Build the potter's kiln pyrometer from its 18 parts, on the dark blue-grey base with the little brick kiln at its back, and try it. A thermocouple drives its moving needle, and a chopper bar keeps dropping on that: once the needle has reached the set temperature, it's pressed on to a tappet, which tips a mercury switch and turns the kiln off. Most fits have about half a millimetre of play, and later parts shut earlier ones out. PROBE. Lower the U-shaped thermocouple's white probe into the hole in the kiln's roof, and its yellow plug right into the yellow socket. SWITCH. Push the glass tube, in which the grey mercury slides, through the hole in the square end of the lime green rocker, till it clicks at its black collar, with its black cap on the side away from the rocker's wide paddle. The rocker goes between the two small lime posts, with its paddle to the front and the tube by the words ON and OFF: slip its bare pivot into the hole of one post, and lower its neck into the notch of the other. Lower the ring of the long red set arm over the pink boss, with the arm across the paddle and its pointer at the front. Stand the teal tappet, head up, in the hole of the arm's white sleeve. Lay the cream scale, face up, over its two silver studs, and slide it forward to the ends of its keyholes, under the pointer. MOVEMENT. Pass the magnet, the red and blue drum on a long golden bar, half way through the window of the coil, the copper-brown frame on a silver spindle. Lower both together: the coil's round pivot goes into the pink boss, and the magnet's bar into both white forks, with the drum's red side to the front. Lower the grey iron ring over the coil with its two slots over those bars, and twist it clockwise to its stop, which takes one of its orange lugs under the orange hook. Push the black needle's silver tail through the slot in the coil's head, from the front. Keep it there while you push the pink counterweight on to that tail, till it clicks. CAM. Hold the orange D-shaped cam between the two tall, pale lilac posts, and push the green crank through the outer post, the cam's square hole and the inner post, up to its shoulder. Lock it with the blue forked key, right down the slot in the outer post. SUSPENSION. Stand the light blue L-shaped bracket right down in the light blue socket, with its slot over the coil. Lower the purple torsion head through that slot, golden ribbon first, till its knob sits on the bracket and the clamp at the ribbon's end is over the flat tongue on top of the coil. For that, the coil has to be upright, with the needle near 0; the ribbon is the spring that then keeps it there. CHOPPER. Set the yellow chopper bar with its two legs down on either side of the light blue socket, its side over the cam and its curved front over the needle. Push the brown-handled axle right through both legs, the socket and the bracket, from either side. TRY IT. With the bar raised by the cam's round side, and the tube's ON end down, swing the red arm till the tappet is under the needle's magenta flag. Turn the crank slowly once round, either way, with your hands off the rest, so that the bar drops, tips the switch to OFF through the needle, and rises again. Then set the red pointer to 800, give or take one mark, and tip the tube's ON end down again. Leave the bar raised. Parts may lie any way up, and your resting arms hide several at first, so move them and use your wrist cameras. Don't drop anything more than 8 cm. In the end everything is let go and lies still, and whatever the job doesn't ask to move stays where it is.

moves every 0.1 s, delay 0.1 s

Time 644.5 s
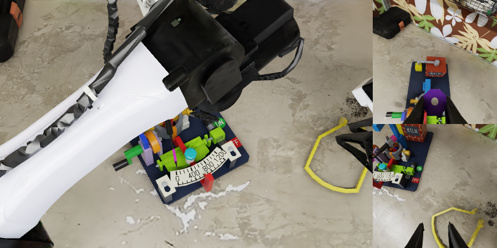C563 R569634317454569556576498565034 L495607337471557577588483545026

L493520506504497513490
L493521507502497510490
L494515507503497507490
L494512507504497506490
L493512506504497505490
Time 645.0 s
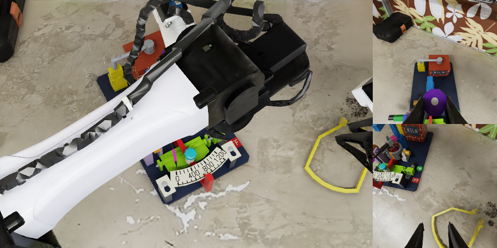C563 R569634317454569556576498565034 L497614336467555577590493544026

L492510505504497505490
L492507505505497504490
L492504505505497503490
L491503504505497502490
L491501504505497502490
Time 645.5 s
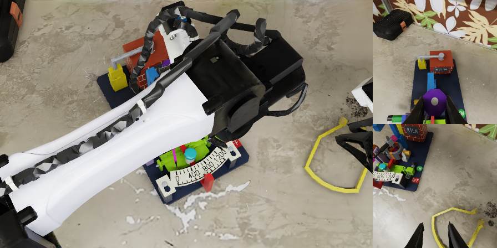C563 R569634317454569556576498565034 L497621336465555576590497544026

L491498503505497501490
L491493504506497501490
L490491503506497501490
L490491503506497501490
L490490503506497501490
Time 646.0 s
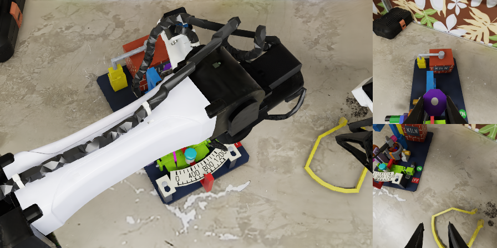C563 R569634317454569556576498565034 L497623336465555576590497544026

L490489503506497501490
L490488503506498501490
L491488503505498501490
L494491502504499501490
L498495502
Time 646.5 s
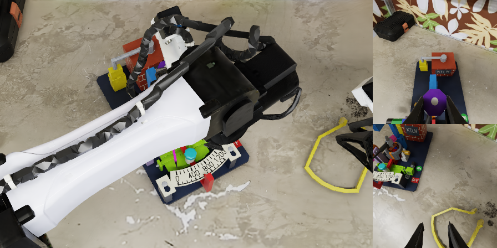C563 R569634317454569556576498565034 L495621337463552577589496545026

hold
hold
L501502499
L501503499
L501503499
L501502499
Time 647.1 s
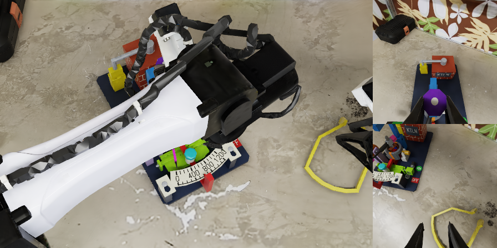C563 R569634317454569556576498565034 L494620337463550578589495546026

L501502499
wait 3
R487501505499497508500
R475502511498494515500
R463503513496492522500
R458503512495491526500
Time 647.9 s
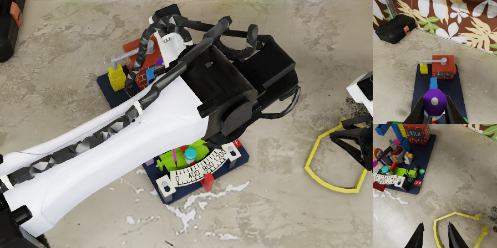C563 R565635319449567553574503567034 L494620337462550578589496546026

R458502507494491526500
R461502503494491524500
R472501500495493518500
R476499497495493516500
R479499496495493515500
